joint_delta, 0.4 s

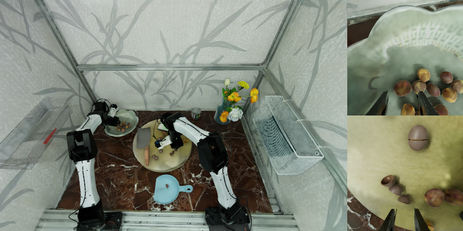R joints 34 125 107 -73 0 -70, 348 -72 92, -1 0 -100, 97 23 -1, 28. L joints 9 142 118 -35 12 19, 596 347 50, 53 -16 -84, -27 -96 1, 41. Camera -112 -62 888, 67 -1 -75, -3 -100 -2

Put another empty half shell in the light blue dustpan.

R500499500492499500499 L500500500500500500499
